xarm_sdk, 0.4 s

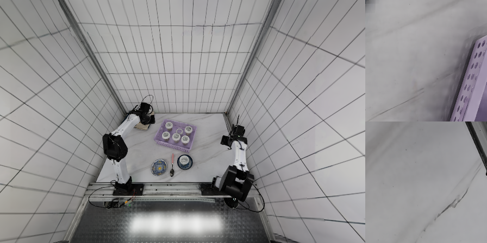R 282 -432 150, 41 -19 -89, -41 -91 1, 86. L 483 191 172, 46 -11 -88, 4 -99 14, 38. Camera -127 -78 901, 64 0 -77, 0 -100 0
right.set_servo_cartesian([281.6, -432.2, 150.3, 179.6, -26.9, -24.0])
right.set_gripper_position(794)
left.set_servo_cartesian([483.2, 190.7, 171.8, 170.8, -26.9, 6.4])
left.set_gripper_position(351)

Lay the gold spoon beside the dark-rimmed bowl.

right.set_servo_cartesian([285.8, -436.4, 161.1, 179.9, -28.6, -25.4])
left.set_servo_cartesian([530.0, 278.8, 170.5, 167.0, -30.1, 46.1])
left.set_gripper_position(242)
